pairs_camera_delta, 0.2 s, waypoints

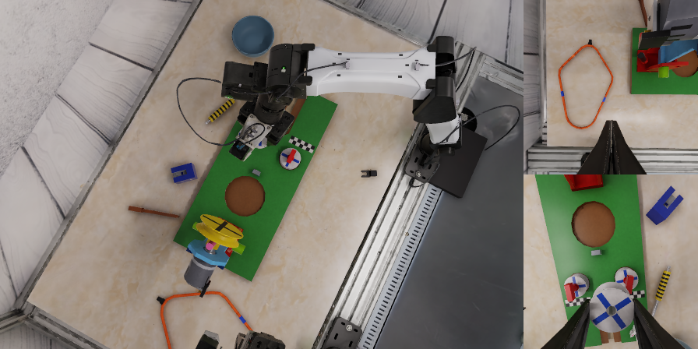R -4 -91 729, -18 38 91, -82 -56 8, 53. L -37 322 613, -36 -7 93, 44 -89 11, 0. Camera 845, 0 -13 -99

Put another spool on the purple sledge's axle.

R: position x=+49 y=-37 z=+5 rotation rx=-0.4 ry=-1.4 rz=-2.1 grip=-41 | L: position x=+0 y=+0 z=+0 rotation rx=-0.3 ry=-0.1 rz=+0.2
